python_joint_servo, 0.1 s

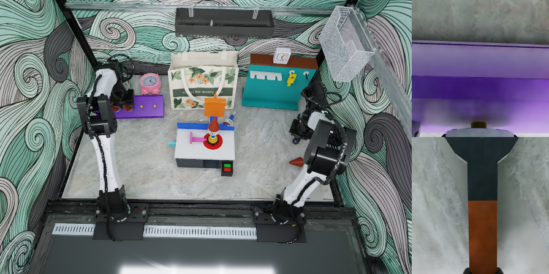R joints -19 102 61 -30 2 3, 353 -439 50, 31 -14 -94, -40 -92 1, 18. L joints 7 140 126 -73 2 2, 486 361 62, 7 -4 -100, 10 -99 4, 44. Camera -194 -12 931, 51 0 -86, 1 -100 1
right.servo_j([-0.340, 1.786, 1.065, -0.519, 0.034, 0.059])
right.gripper.move(0.018)
left.servo_j([0.126, 2.437, 2.196, -1.265, 0.041, 0.028])
left.gripper.move(0.044)

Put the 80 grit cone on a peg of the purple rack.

right.gripper.move(0.000)
left.servo_j([0.122, 2.449, 2.207, -1.268, 0.040, 0.030])
left.gripper.move(0.000)
